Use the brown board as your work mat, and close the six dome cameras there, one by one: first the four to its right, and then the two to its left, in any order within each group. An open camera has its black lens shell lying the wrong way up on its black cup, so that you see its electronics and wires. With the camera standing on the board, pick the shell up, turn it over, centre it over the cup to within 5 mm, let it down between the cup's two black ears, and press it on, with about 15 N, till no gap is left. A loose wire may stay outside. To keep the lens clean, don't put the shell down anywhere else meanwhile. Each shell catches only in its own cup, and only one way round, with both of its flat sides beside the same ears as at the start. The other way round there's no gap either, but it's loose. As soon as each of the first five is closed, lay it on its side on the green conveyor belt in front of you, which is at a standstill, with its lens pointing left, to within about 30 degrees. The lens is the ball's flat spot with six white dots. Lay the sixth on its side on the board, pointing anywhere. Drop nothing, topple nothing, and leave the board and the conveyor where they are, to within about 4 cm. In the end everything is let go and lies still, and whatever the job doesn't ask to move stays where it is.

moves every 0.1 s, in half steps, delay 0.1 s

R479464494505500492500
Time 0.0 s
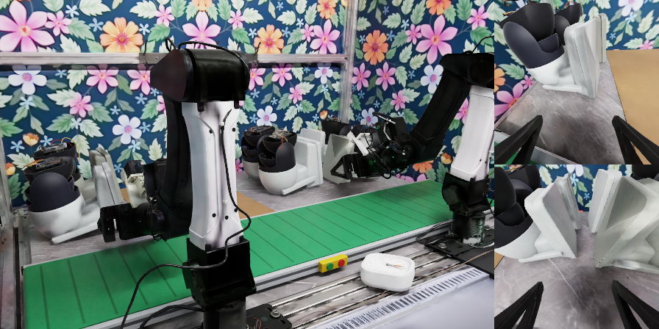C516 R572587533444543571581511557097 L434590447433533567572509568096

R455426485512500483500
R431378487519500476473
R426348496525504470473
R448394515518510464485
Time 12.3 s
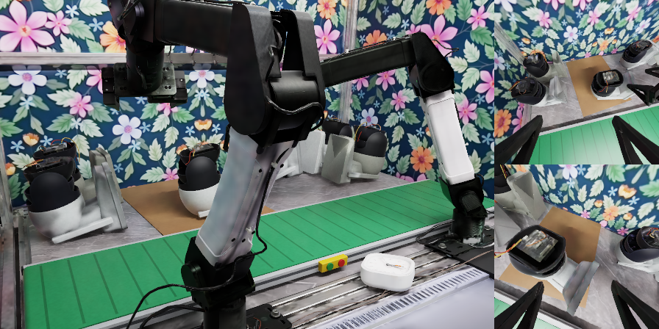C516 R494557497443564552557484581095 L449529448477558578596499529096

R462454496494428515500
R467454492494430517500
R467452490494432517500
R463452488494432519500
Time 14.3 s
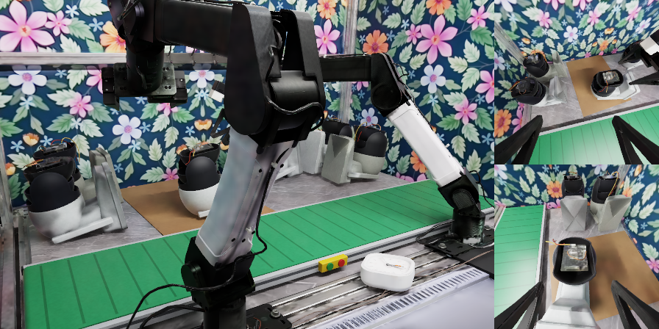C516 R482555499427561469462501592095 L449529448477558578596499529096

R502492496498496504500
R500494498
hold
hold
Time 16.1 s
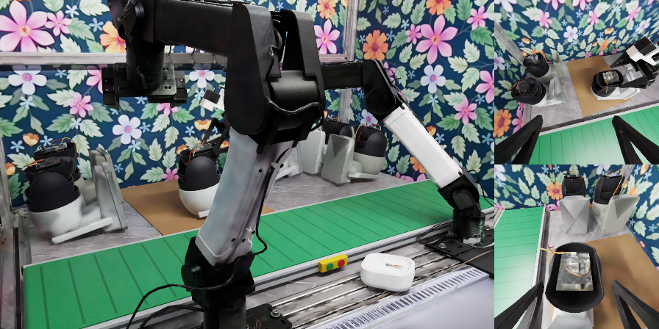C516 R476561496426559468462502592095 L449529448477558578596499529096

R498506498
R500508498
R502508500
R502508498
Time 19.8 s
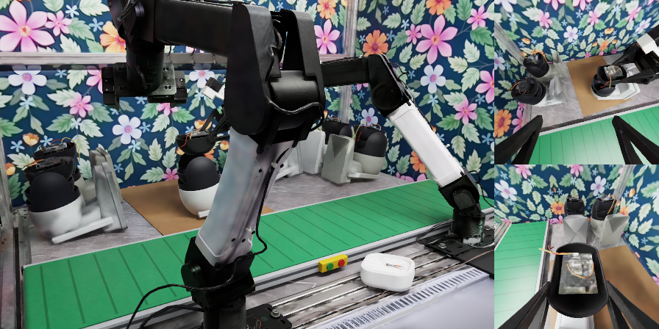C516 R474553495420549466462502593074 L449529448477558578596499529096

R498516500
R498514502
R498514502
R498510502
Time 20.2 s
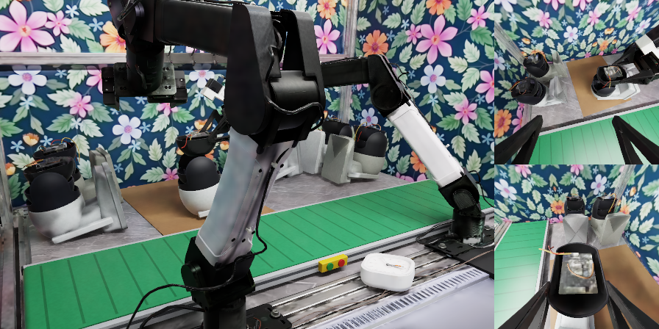C516 R474554495420550466462502592074 L449529448477558578596499529096

R500504500
hold
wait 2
R496470500494500515500 L501498508503500486500
R490444497491500529500 L504494517509500471500
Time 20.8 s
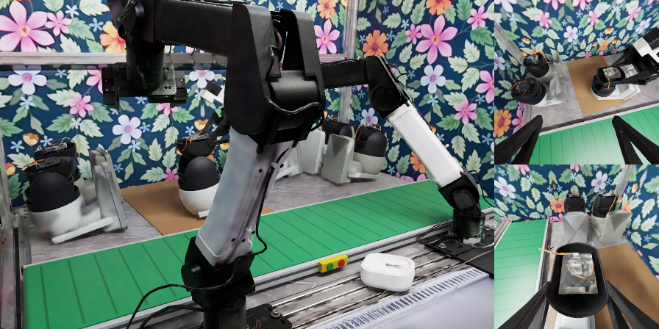C516 R474556495420550466462503592074 L449529448477558579596499529096

R487406493479504542500 L505488529513500449500
R483358490470506555500 L508488537518500429500
R481304486463510568500 L514488542519500418500
R482272484456512578500 L522490541517500411500
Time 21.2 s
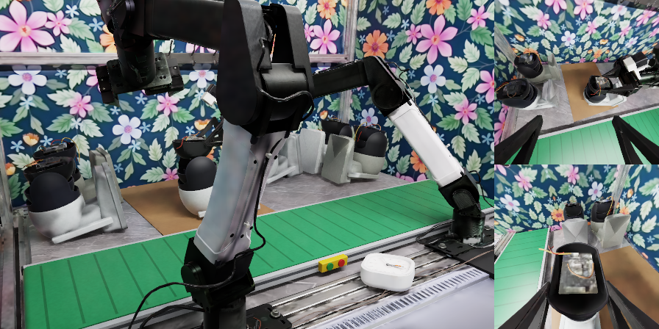C516 R472554494415537464465510593074 L448525452486554583593478529096

R490276481451512579500 L524486541518500409500
R496290479449510581500 L524482541518498407500
R506318481449508581500 L520478542518498407500
R510336479449508583500 L515472546518496407500
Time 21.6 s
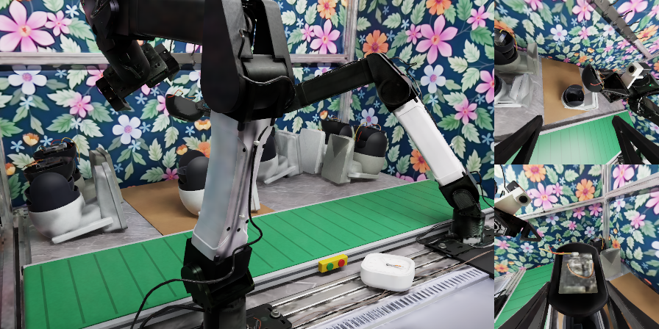C516 R468532494406501466467522592074 L450523459505548588576441528096

R516362484451510585500 L511464549518496409500
R517394494449512585500 L509460549518496409500
R518428504448512577500 L510458553515498411500
R523440512448512573500 L514458556513500411500
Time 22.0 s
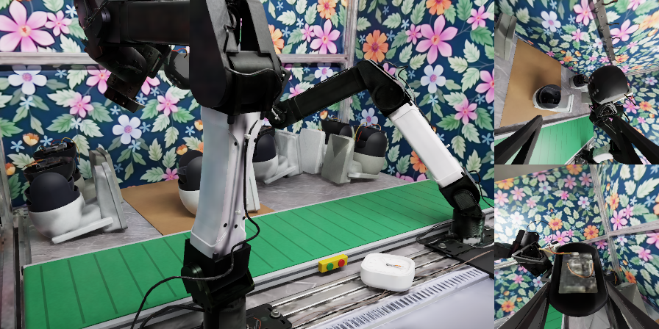C516 R467516491412462472461528588074 L451519466517535592544414525096

R529430515457512566500 L516464556509502412500
R537420514465512561500 L520470558507504414500
R539424512475510548500 L522478555505506418500
R533442512482508532500 L521488552500508422500
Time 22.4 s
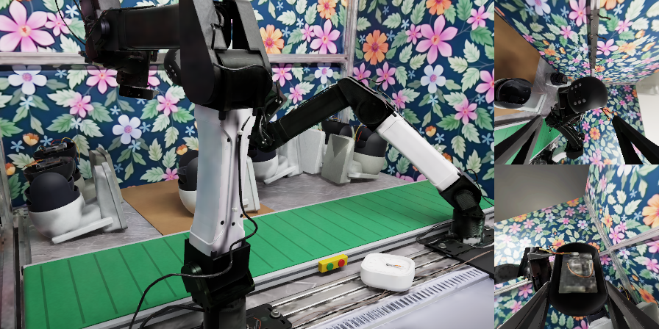C516 R467513491423439484456533584074 L452511474526520595508402518096

R523464510486506521500 L521496550498510427500
R513480507489506513500 L521500548497510433500
R509484507491506511500 L520506540498510443500
R508486505491504509500 L519510534497510451500
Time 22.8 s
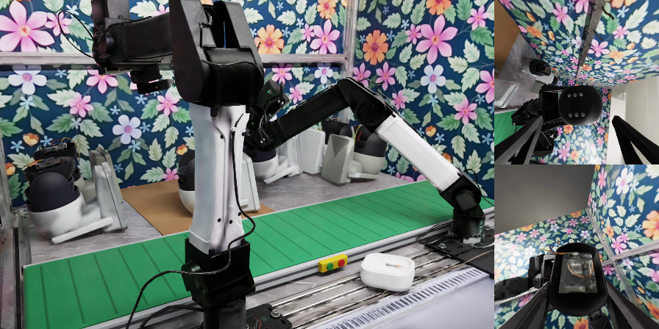C516 R469509492428432487455532584074 L456507481533508594477404516096

R506488505491504507500 L510514523495508467500
R504494502493502505500 L504520515494506477500
L501526508494504485500
L501530508493504489500
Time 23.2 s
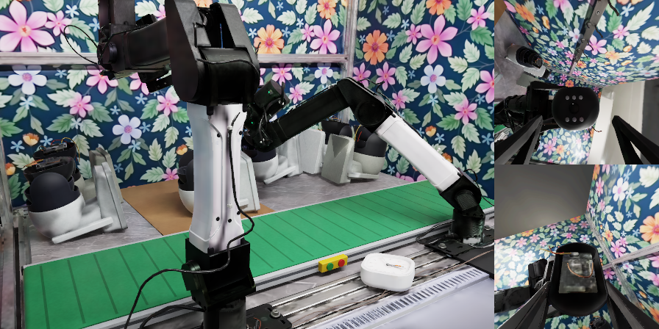C516 R470507492430429491455533583073 L458504484536501593465408515096

L501534508491504491500
L501536508491504491500
L499534508491502493500
L499524506494502495500
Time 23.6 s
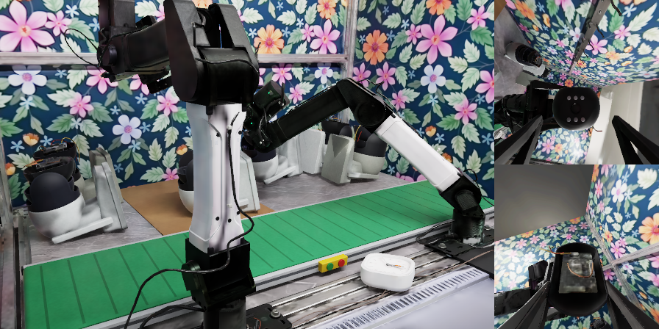C516 R470507492431429492456533583073 L458506484537501593463409516096

L500510502
hold
hold
hold
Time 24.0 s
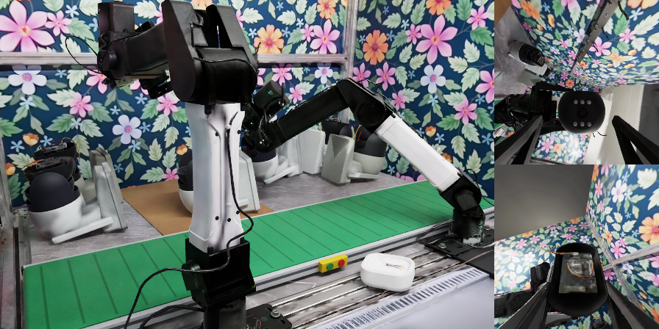C516 R470507492431429492456533583073 L458508485538502593461410518096

L509494509
L516488518500498500500
L523484527
L519478530
L509474527502492502500
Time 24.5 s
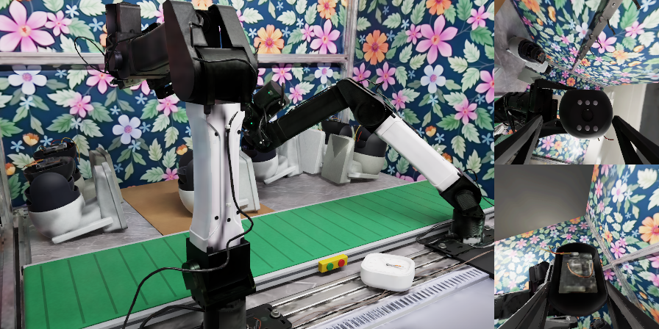C516 R470507493431429492456534583073 L462508487540503591461410520096

L506470523504490502500
L510476521504494502500
L510478519
R496502496 L508480515
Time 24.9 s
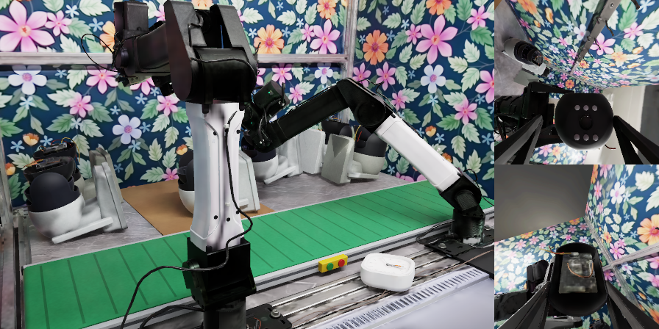C516 R471507493431428493456534583073 L463507491537503593461410518096

R497502494 L507482511
R497502494 L507484507
R496502496 L508484505
R496502496 L508484505
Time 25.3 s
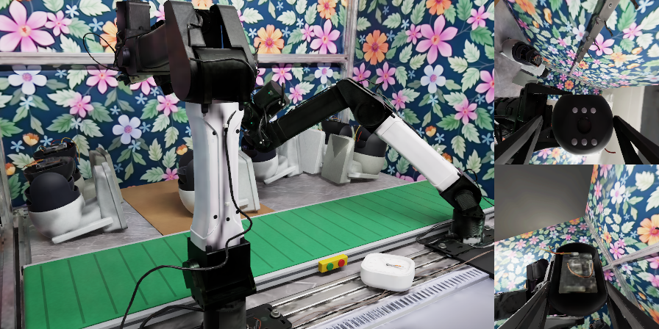C516 R471507493431428492456534583073 L463507492536502593461410517096

R496502496 L508484505
R498502498 L506486503
R498502500 L504492500
hold
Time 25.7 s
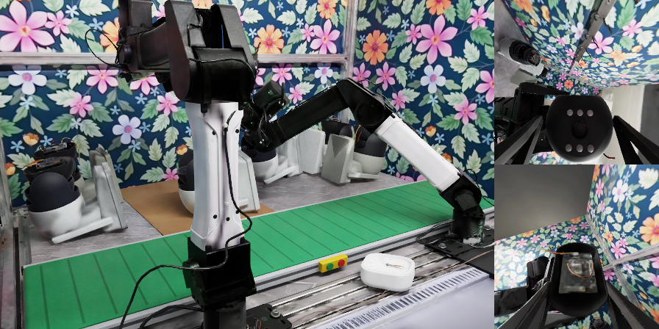C516 R470507492431429491455533583074 L464505492537502593461409517096

hold
hold
L498498500500500500491
L498500500500500500491
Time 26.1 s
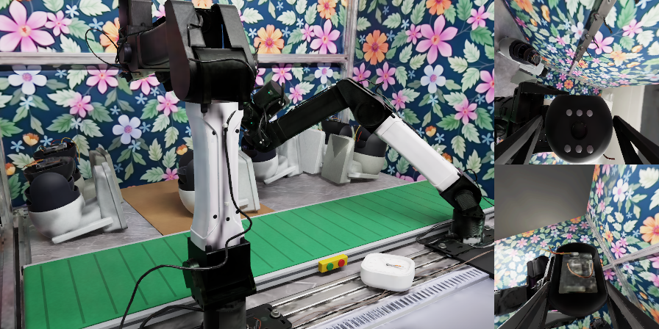C516 R470507492431429491455533583074 L464505492536502593461409517094

L500502500500500500482
L500502500500500500491
L500502500500500500491
L500502500500500500491
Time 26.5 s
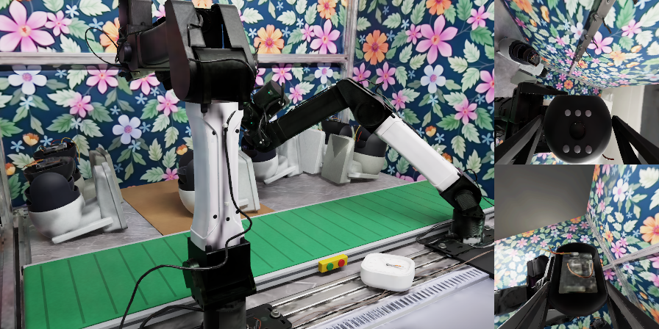C516 R470507492431429491455533583074 L464505492536502593461409517092

R498502500500500498514
R498500502
R517496514500502498519
R537490530500502500510 L496496498
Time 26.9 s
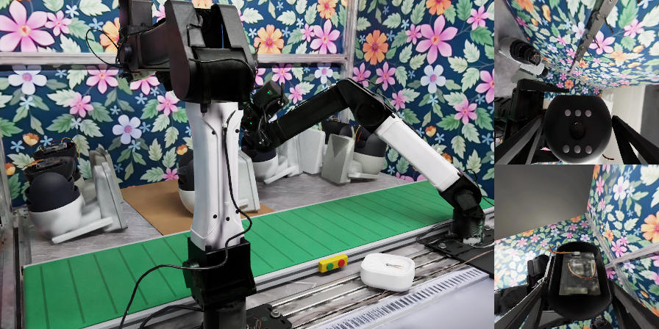C516 R470508491430429490455533583088 L465505493537503593461410518092

R545488535499506494505 L496496498
R555466532501510492500 L496496498
R560446524503514490500 L496496498
R554440518503516486500 L496496498
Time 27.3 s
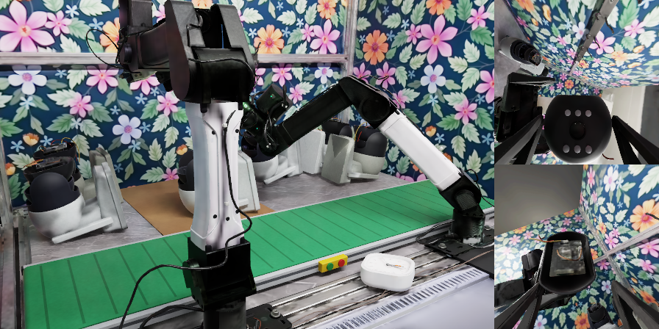C516 R471513494423436493459540582096 L465505493537503593461410518092

R542454517502518482500 L498496498
R532474519500520478500 L500496498
R524492523497524474500 L500496498
R522498522497524472500 L500496498
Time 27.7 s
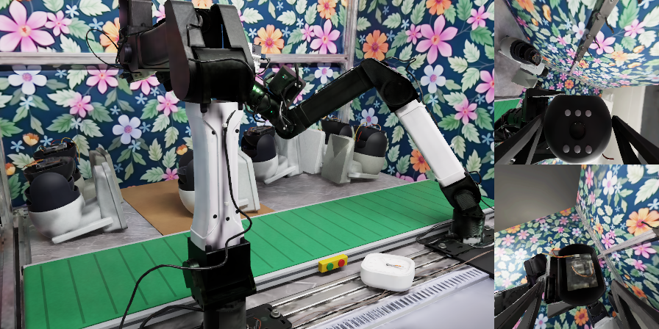C516 R476507494417444497467544584096 L465505493537503593461410518092

R526496521497526472500 L500496498
R528490519499526474500
R529492513499526474500 L500496498
R527494507499526474500 L500496498
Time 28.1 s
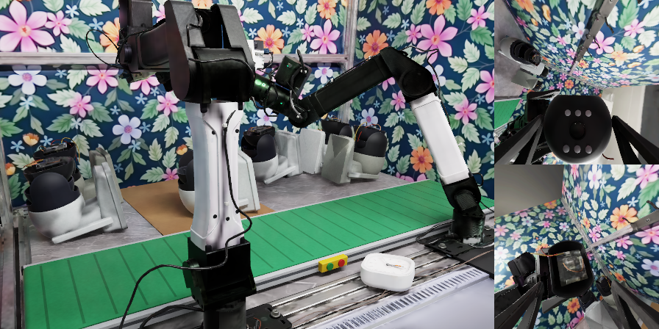C516 R478509496409460508485551585096 L465505493537502593461410518092

R528502505497526472500 L500508498496502516490
R527504507497528472500 L502522498491504529490
R529506507497528472500 L500542498483506548490
R531506507499528474500 L500552500479508562490
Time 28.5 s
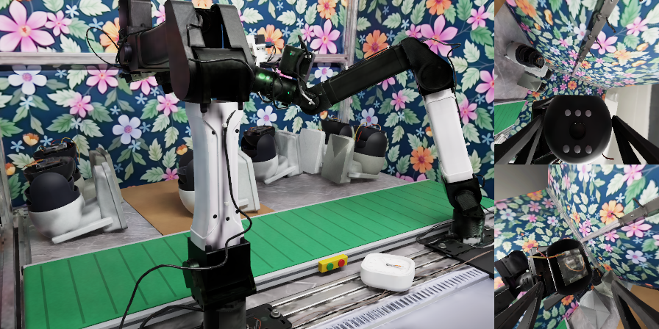C516 R480510494405473517500554584096 L465507492537507593469407519092

R532510505499528474500 L496572502476510572490
R534510504499528474500 L494598503470510575490
R534512502499530474500 L494616503466512575490
R536512502499530474500 L498618500464514575490
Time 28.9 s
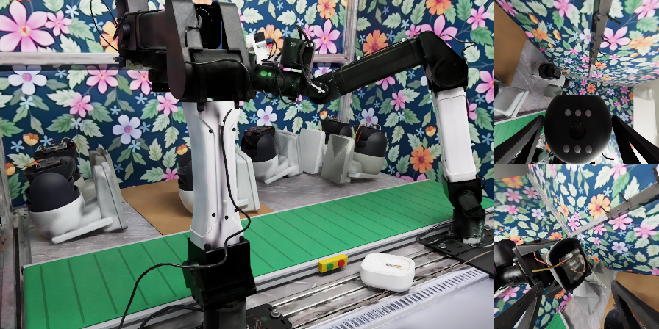C516 R482513492405488528517555582096 L463513492534525590504403526092

R538512500501532472500 L498610498466516577490
R538512500501534472500 L498602496466518577490
R541510496503536472500 L496594496467520579490
R543506494503538472500 L497590494466520577490
